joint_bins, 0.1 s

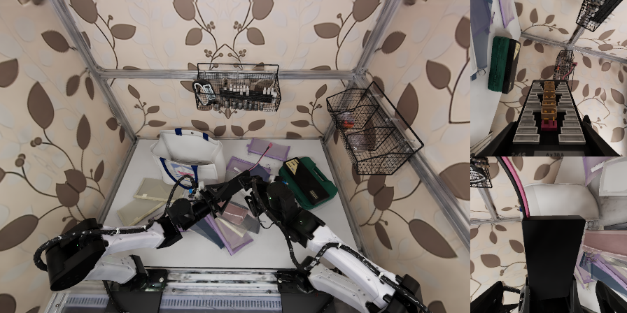R joints 41 52 40 -11 0 90, 251 -83 255, 69 62 -38, -29 -25 -93, 92. L joints -53 78 27 50 -3 -103, 252 -17 234, 64 -77 -2, 19 14 97, 64. Camera -122 -57 896, 63 1 -78, 1 -100 -1

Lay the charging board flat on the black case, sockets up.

127 128 128 128 128 128 255 128 128 128 129 128 158 123
